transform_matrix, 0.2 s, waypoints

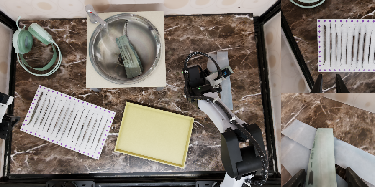R 457 -309 16, 39 -68 -62, -86 -51 1, 67. L 292 482 151, 30 -12 -95, -34 -94 1, 20. Camera 282 2 885, 13 1 -99, -1 -100 -2
right matrix: 0.324 -0.862 0.390 0.457 -0.533 -0.507 -0.678 -0.309 0.782 0.011 -0.623 0.016; gripper: 0.067
left matrix: 0.889 -0.344 0.302 0.292 -0.323 -0.939 -0.119 0.482 0.325 0.008 -0.946 0.151; gripper: 0.020

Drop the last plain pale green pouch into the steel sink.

right gripper: 0.028
left matrix: 0.888 -0.345 0.303 0.292 -0.324 -0.938 -0.121 0.482 0.326 0.009 -0.945 0.151; gripper: 0.021
